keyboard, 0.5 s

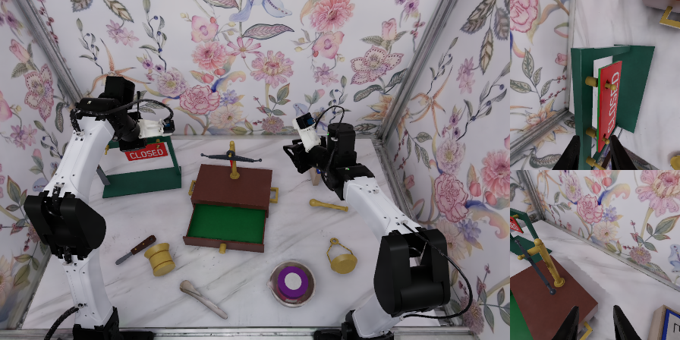R 102 612 601, -58 36 73, 79 0 62, 32. L -337 621 638, -5 85 52, 19 52 -83, 28. Camera 865, 0 77 64, 100 0 0

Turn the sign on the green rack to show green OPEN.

L> a1 f4 w16 e1 x1
